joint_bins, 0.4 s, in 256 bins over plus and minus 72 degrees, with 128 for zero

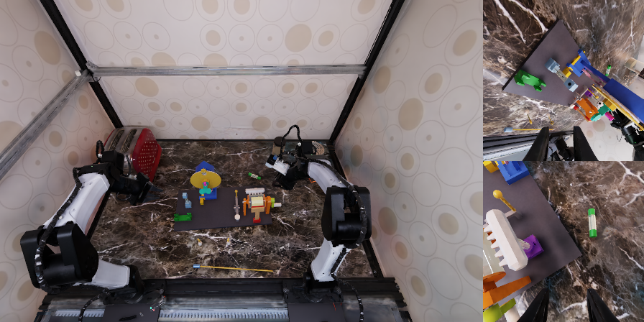R joints 1 103 75 -43 -31 -55, 392 -210 122, 26 53 -80, 88 -47 -2, 36. L joints 8 84 68 -62 36 -44, 297 254 183, 25 -56 -79, 69 -47 55, 25. Camera -127 -56 885, 64 -1 -77, -1 -100 0

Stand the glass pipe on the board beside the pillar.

136 158 155 128 134 131 101 134 109 113 138 130 168 67
